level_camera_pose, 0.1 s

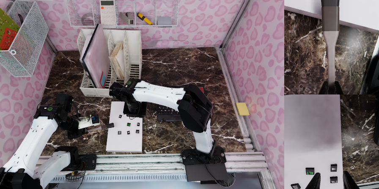R -43 783 329, 5 100 -1, 99 -5 -10, 33. L -286 784 253, 26 96 5, 24 -1 -97, 10. Camera 875, -2 87 50, 100 2 0
R489696332505600499599495490033 L429696313526596505524499403010

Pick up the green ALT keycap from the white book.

R483696329501600499599499484034 L429696313526596505524499403000
